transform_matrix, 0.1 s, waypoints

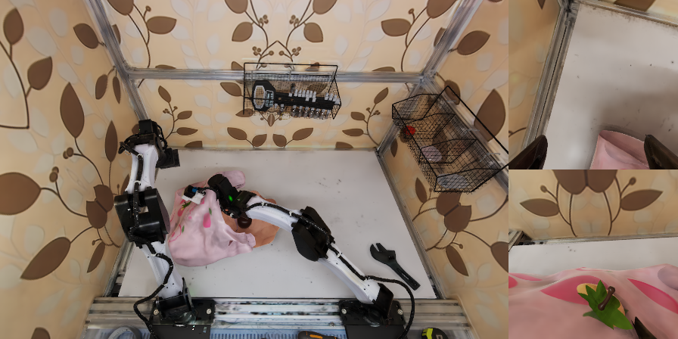R 310 318 116, -4 91 -42, 100 1 -8, 54. L 478 429 188, 44 11 -89, 25 -97 0, 86. Camera -140 83 917, 63 -1 -77, 0 -100 1
right matrix: 0.073 0.997 -0.040 0.310 0.422 0.006 0.907 0.318 0.904 -0.083 -0.420 0.116; gripper: 0.054
left matrix: 0.865 0.248 0.436 0.478 0.222 -0.969 0.111 0.429 0.450 0.000 -0.893 0.188; gripper: 0.086

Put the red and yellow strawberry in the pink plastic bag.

right matrix: 0.086 0.995 -0.054 0.320 0.451 0.010 0.893 0.325 0.889 -0.101 -0.447 0.076; gripper: 0.052
left matrix: 0.866 0.247 0.434 0.478 0.221 -0.969 0.109 0.429 0.447 0.001 -0.894 0.188
